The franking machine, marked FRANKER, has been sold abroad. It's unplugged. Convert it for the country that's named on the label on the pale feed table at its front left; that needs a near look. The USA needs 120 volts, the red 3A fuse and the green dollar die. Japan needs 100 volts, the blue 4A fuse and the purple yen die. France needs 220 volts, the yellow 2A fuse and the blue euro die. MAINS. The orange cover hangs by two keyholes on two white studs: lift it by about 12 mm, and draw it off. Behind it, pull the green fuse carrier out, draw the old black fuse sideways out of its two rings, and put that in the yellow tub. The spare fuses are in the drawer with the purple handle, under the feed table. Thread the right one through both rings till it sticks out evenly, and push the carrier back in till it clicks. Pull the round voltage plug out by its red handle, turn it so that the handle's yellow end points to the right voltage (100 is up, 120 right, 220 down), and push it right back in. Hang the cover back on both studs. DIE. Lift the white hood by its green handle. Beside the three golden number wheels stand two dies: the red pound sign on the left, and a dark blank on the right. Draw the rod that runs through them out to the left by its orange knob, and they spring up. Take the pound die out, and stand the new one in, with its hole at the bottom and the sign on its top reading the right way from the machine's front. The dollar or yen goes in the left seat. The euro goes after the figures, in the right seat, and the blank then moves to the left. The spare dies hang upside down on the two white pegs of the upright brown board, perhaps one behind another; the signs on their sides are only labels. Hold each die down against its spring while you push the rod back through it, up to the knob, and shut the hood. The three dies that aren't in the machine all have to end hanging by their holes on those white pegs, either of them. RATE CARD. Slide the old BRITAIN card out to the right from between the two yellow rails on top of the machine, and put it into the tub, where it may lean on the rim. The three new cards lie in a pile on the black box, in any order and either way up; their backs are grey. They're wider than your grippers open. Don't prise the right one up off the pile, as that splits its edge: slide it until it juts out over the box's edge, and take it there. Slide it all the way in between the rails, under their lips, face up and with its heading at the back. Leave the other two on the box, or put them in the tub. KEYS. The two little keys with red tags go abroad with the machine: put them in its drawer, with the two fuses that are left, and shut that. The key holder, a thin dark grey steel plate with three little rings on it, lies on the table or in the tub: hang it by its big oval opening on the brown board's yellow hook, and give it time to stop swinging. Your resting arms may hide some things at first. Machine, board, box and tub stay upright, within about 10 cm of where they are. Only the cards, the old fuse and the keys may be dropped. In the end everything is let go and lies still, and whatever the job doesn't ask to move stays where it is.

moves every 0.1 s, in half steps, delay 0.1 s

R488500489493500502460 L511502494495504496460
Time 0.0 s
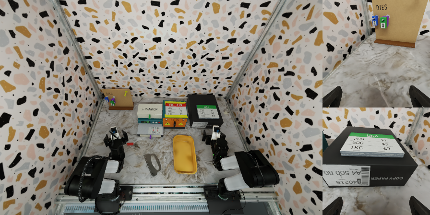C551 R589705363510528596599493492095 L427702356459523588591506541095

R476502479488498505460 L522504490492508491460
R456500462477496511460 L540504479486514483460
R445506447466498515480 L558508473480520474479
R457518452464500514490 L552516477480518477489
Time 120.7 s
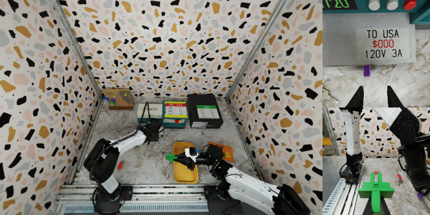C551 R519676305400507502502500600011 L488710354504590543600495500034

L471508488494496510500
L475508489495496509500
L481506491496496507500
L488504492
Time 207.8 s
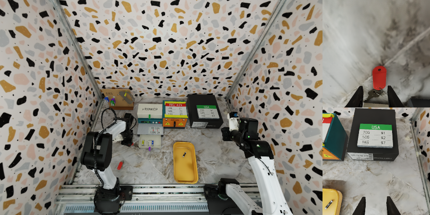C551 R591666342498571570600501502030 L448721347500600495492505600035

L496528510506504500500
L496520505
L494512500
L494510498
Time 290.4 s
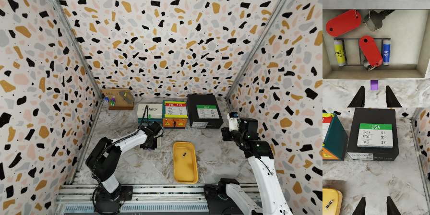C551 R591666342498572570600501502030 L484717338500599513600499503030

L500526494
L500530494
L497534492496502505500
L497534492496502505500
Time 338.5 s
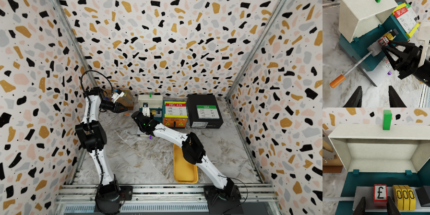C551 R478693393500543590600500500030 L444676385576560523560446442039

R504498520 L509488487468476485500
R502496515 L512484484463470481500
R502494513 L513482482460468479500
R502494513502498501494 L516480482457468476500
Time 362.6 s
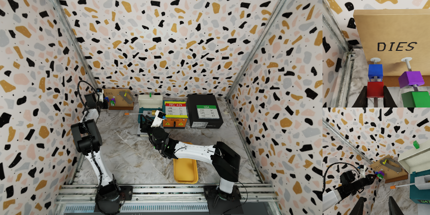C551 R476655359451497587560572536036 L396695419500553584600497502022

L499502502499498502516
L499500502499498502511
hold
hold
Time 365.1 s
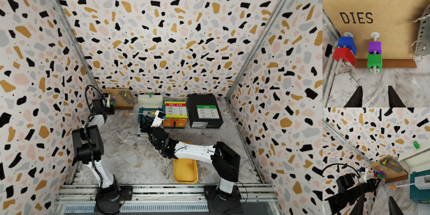C551 R476655359451497587560572536036 L410695407498557582600497504036

L498490506506500502500
L498490506506500502500
L498490506
L498490506506500502500
L499490504
L500494503
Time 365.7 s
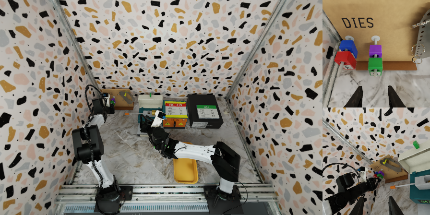C551 R476655359451497587560572536036 L410694407498556583600498504036

hold
hold
hold
L500504497
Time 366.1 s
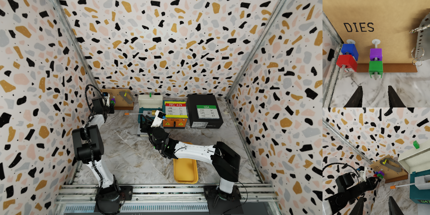C551 R476655359451497587560572536036 L410693408498554584600498504036

L501504496
L501504496
L500504497
L501504496
L500504497
L500504497
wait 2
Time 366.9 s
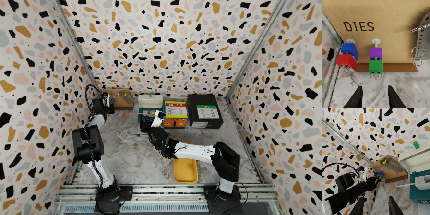C551 R476655359451497587560572536036 L410694408498555584600498504036

L500500503
L501500508
L501500517
L502500528
L501498535
L498492536503500500500
L498492530
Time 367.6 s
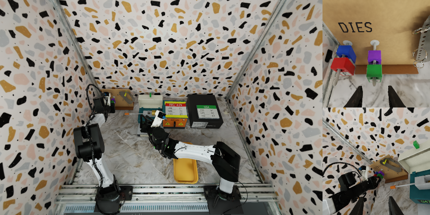C551 R476655359451497587560572536036 L410695411498555584600498503036

L498494527
L498494527
L500494527
L499494523
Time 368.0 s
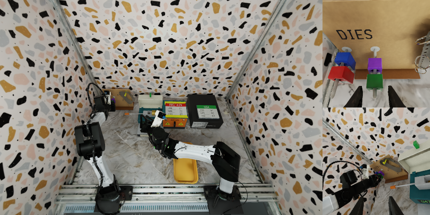C551 R476655359451498587560572536036 L410695414498554584600498503036

L500494516
L499496510
L499498507
L499496507
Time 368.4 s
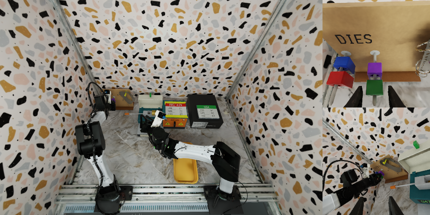C551 R476655359451497587560572536036 L410694416498554584600499503036

L499496507
L499498507
hold
hold
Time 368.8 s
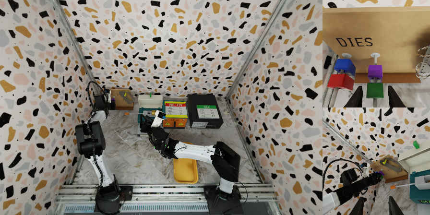C551 R476655359451498587560572536036 L410694417498554584600498504036

hold
hold
hold
hold
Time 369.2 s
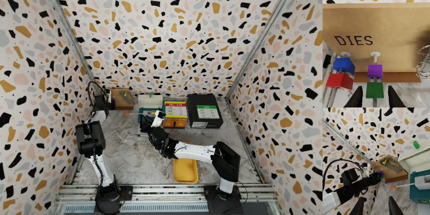C551 R476655359451498587560572536036 L410694417498555584600498504036

hold
L500498500503500500494
L500498500503500500494
L500498500502500501488
L500498500502500501488
L500498500502500501488
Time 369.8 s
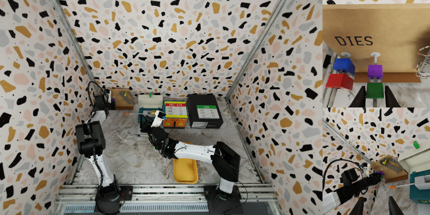C551 R476655359451498587560572536036 L410694417498555584600498504025

L500498500503500500488
L500498500503500500494
L500498500502500501494
L500498497500500500494
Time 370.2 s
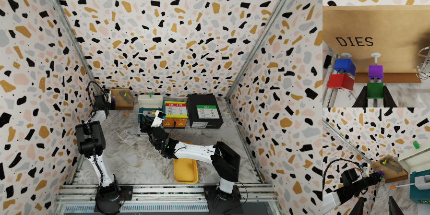C551 R476655359451498587560572536036 L410694417498554584600498504022

L501498496500500500504
L501498490
L500496484
L500494479
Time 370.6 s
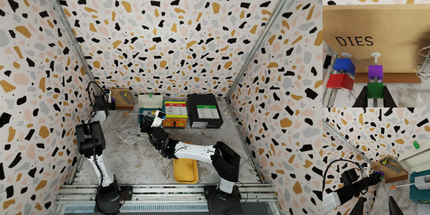C551 R476655359451498587560572536036 L410694417498554584600498504022

L501494472
L501494466
L500494463
L500494460
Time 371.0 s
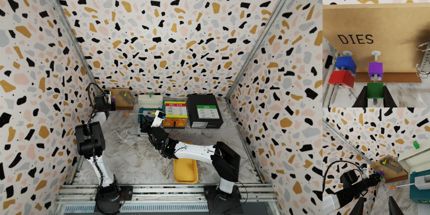C551 R476655359451498587560572536036 L410694415497552585600499505022

L500494460
L502494462
L500494463
L502492462
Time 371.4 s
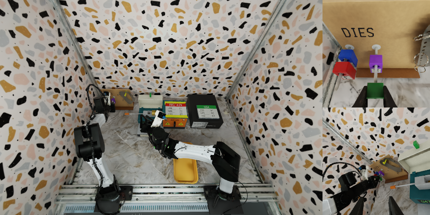C551 R476655359451498587560572536036 L410694411496552585600499505022

L500492460
L501492466
L501484472
L500474473
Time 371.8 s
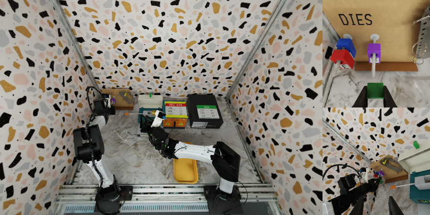C551 R476655359451498587560572536036 L411697407497555584600497505022

L498470472
L498468472
L497468476
L495470482
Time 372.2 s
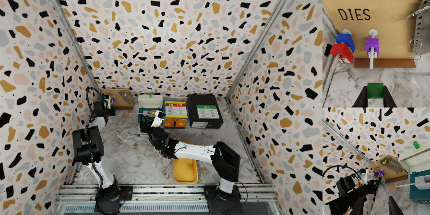C551 R476655359451498587560572536036 L411696405498555583600497505022

L496472486
L496474489
L496474489
L495472490
L495472490
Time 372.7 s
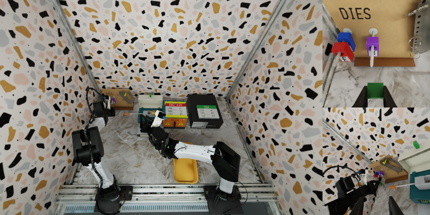C551 R476655359451498587560572536036 L411696404498555583600497505022

L497476492
L500488494
L502502494
L503510497
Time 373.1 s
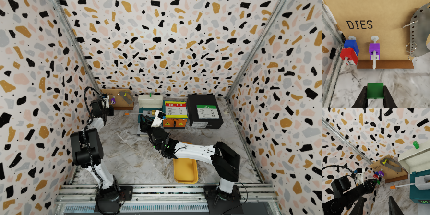C551 R476655359451498587560572536036 L410692403498553585600498504022

L501508498
hold
hold
hold
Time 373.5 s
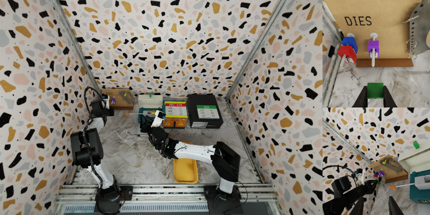C551 R476655359451498587560572536036 L411693403498554584600498503022

hold
L507498498498500493500
L512494495496500486500
L526486485494500471500
L536474481491498458500
L545462479491498450500
L548454478491496447500
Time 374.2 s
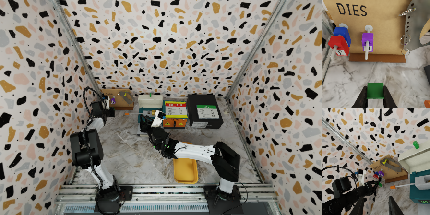C551 R476655359451498587560572536036 L414694400505558581599486504022

L550452480489496445500
L550454480486496443500
L549458477483496443500
L551460475481494443500
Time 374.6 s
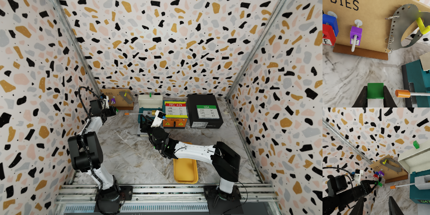C551 R476655359451498587560572536036 L420689396518560578592462508022

L552460474479494445500
L552460474478494443500
L552458474476494445500
L555460474475496446500
